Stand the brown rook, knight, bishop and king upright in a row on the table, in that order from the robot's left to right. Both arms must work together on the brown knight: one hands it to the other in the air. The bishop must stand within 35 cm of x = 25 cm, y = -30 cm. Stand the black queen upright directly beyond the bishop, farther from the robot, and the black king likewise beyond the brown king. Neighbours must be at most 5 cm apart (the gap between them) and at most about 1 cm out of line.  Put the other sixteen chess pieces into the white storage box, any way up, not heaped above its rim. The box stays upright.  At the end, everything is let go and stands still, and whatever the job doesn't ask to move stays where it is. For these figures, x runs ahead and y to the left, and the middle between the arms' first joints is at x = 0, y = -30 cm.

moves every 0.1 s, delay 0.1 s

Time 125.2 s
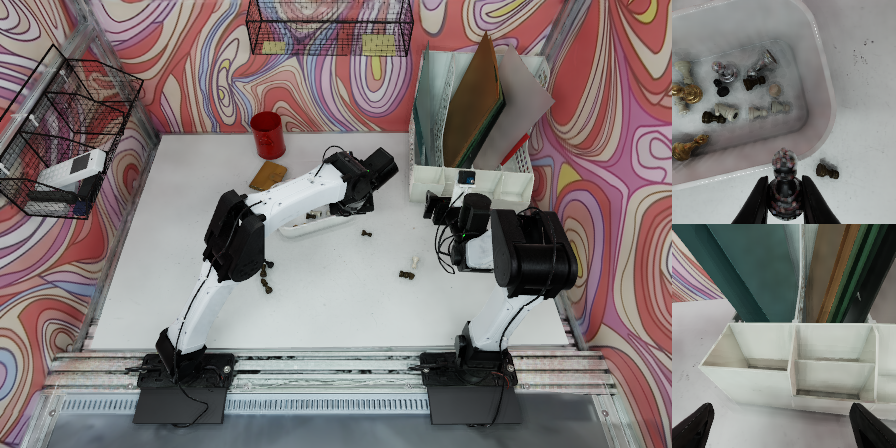C556 R567699406494532594599511502091 L500698400492586550599502512025

L481524576524499499490
L484534568521498500490
L491541542513499501490
L496541520507501502490
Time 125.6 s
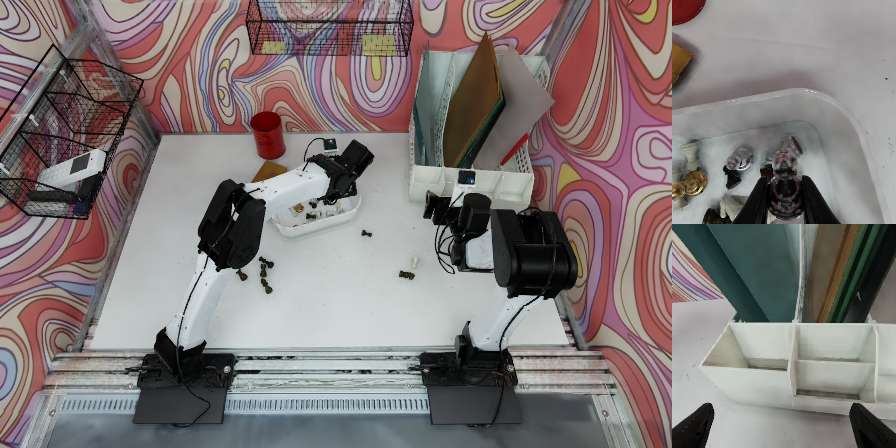C556 R567699406494532594599511502091 L492709420489577563599501517025

L502523507504502501490
L506506505505502499490
L507497507505502499490
L506498505504502499490
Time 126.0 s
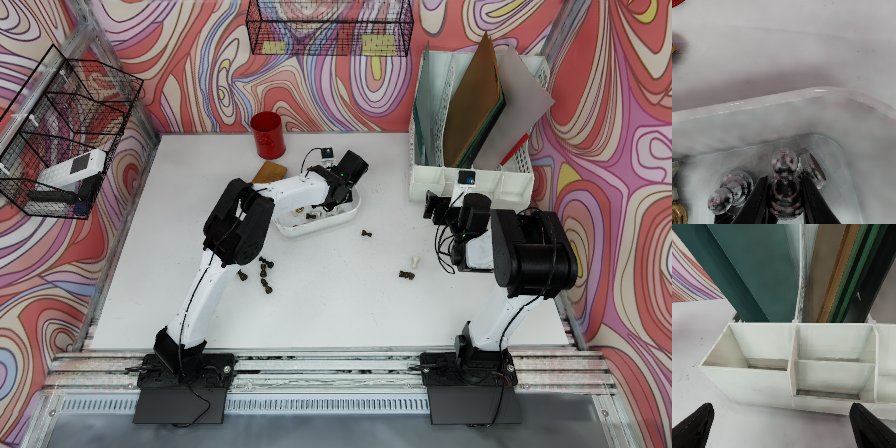C556 R567699406494532594599511502091 L491715421488577563599501517025

L505499503504502500490
L505499503503501500490
L503500502
L502501500
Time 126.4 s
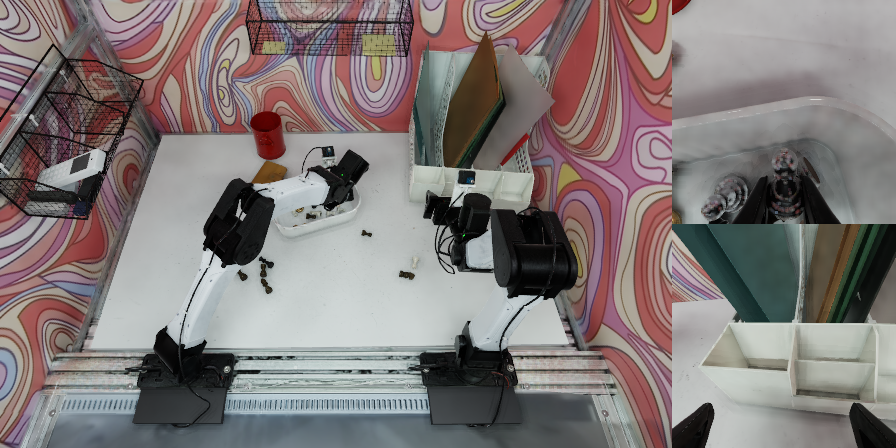C556 R567699406494532594599511502091 L492715422489575565599500516025

hold
L500503500
L499503499
L499503499
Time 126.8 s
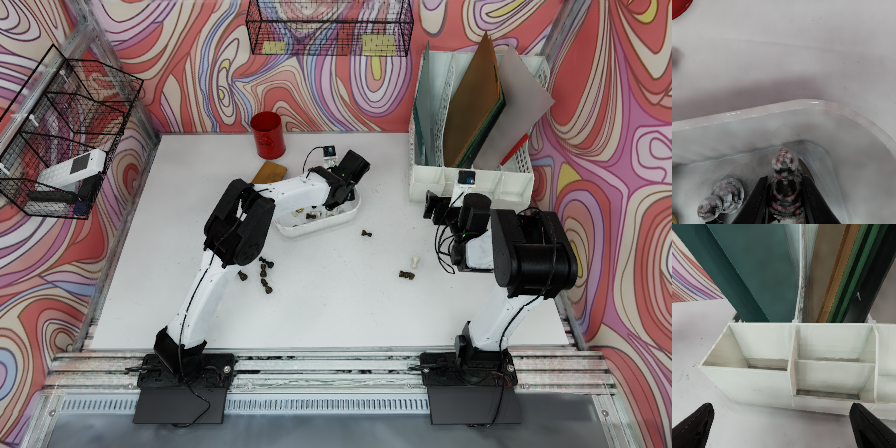C556 R567699406494532594599511502091 L492714422489574566599500515025

L499502499
L499502499
hold
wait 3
R494509495493497495500 L498502498499500501515
